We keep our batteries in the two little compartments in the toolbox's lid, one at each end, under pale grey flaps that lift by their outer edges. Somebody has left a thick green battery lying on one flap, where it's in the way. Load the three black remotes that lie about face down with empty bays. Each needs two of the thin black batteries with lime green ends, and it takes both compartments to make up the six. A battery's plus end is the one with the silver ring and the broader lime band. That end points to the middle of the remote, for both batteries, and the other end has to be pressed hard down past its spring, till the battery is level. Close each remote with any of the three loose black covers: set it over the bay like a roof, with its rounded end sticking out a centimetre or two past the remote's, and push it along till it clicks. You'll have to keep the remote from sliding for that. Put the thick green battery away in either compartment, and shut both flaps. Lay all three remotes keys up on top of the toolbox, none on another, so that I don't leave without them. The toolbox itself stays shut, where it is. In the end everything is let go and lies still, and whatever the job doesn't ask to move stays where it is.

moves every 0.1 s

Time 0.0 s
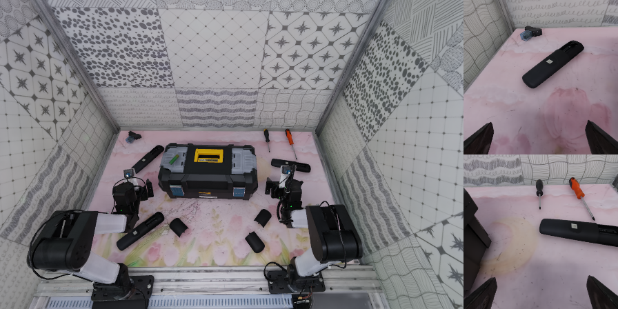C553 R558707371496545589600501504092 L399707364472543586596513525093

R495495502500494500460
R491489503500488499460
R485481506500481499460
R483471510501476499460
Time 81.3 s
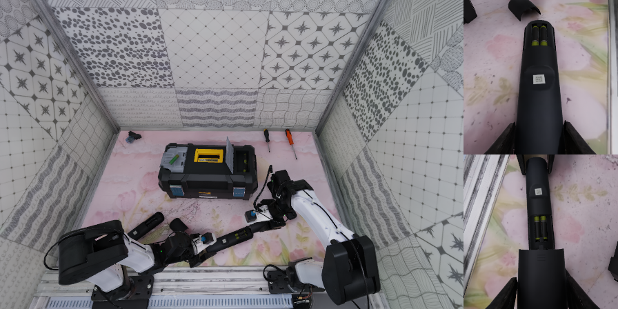C553 R529701316455588486467498594049 L487723301576558530536501407047

R480523487495497504490 L501501496500503501490
R482519493497500504490 L501501496
R484514497497501504490 L501501497
R487509497497502504490 L501501498
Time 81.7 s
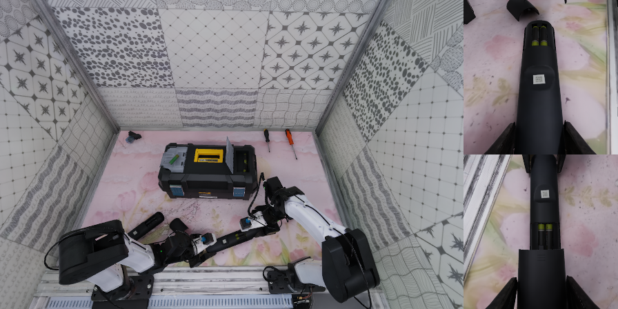C553 R525708314455588485464498593049 L487723301576558529535501406047

R489507496496502504490
R490507494496501504490
R490507493495501503490
R490507492495500503490
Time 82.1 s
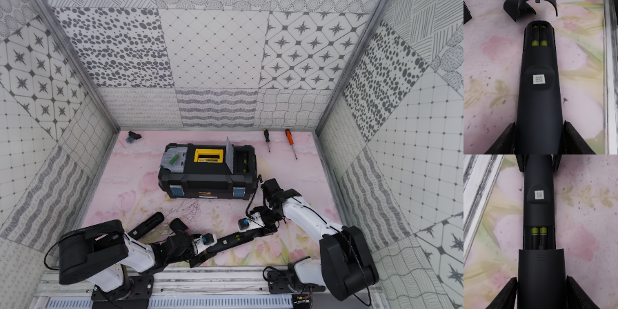C553 R524711314455588486465497594049 L488723301576558528533501406047

R491507492495500503490
R492507492495501503490
R493505492495501503490 L498501500
R494502493495500503490
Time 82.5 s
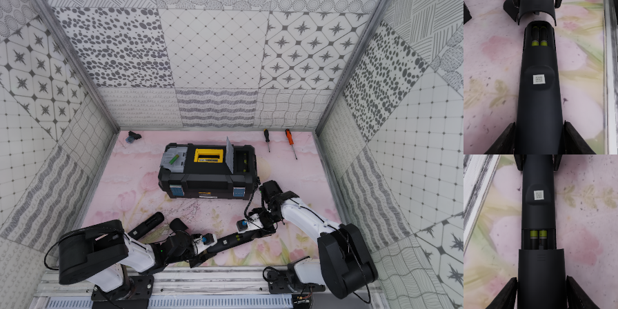C553 R523713314455588486465497594049 L488723301576558528533501406047

R494500493495500503490 L498501500
R495499492494500503490 L498501501
R495499492494500503490 L498501501
R495499491494500503490 L498501500
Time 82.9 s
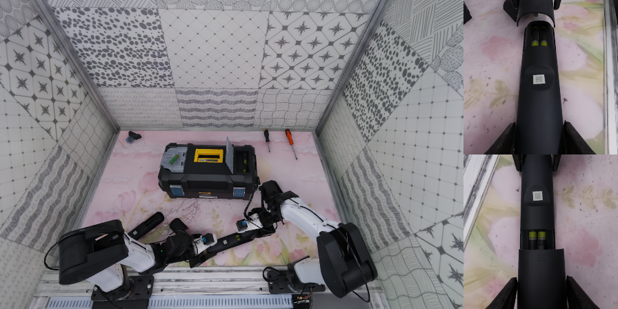C553 R522713314454588486466497594049 L488723301576558528533501406047

R496499492495500502490
R497498493496500501490
R499499495497500501490 L498501501
R500499497 L498501501
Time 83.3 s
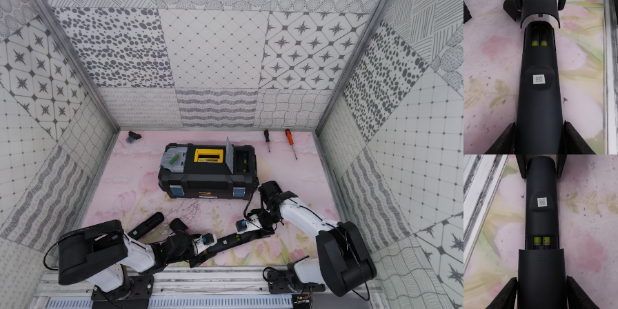C553 R521713312452586482465500594049 L488723300576559528533501406047

hold
hold
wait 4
R502508502
R503517503501501501490
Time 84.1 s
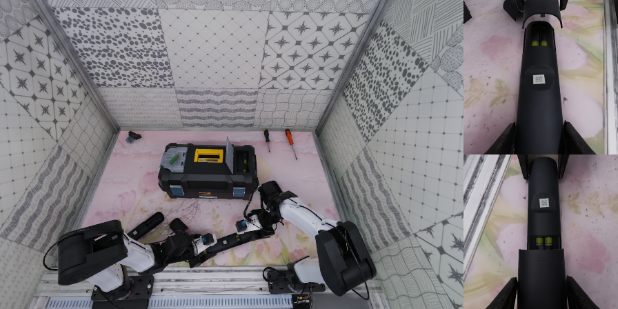C553 R521714312452586481466501594049 L488723300576559528533501406047

R503521503
R502521503
R499515506503499502490
R498512506504499502490
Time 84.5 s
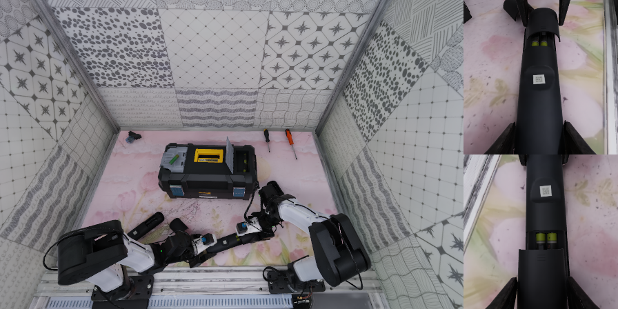C553 R522719312452586480466503594049 L487723300576559528533501406047

R499508504503499501490
R500505503
R501505503
R501505502
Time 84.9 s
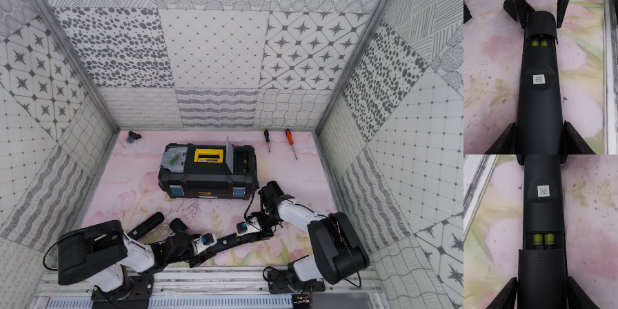C553 R522720312451585481466501594049 L487723300576559528533501406047

R502506503
R503506503501500498490
R497506501 L501500500
R492505498501499498490
R490503496501499499490 L501500500500500499490
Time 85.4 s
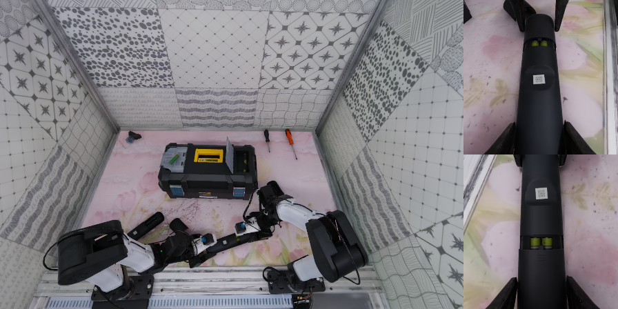C553 R520721312451585481465501594049 L487723300576559528533501406047

R490502496 L502499500
R495502497 L502499500
R498501498 L502499501
R488496493498498506490 L507495502501500498490
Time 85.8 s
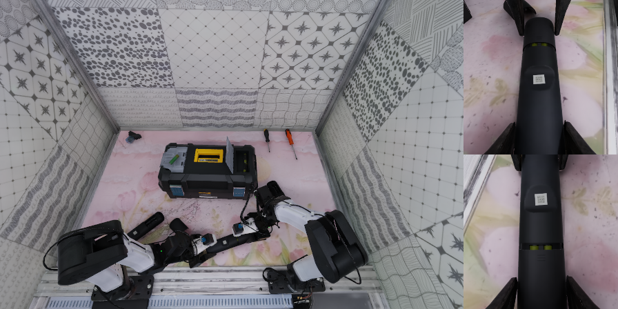C553 R518721312451585481466501594049 L487723300576558528533501406047

R478490489496496513490 L511491503501501496490
R470486486495495518490 L515488504502501494490
R462482482493494523490 L519484506503501493490
R454477478491492528490 L522481508504501492490
R446473475489491533490 L526478510504501490490
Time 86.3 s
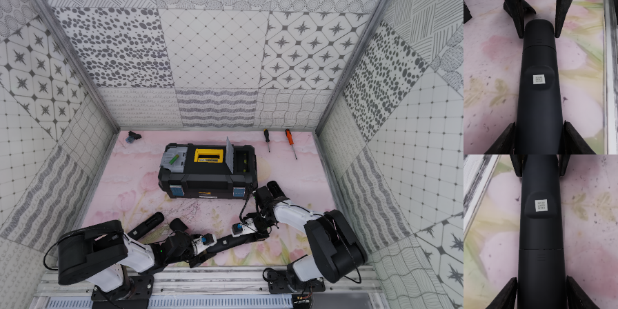C553 R517721311449584481465501594049 L487723300576558528534501406047

R451473476490491531490 L525478510504501490490
R500500500500500500490 L500500500500500500490
R500500500 L500500500
R498499499 L499499501
R497499499
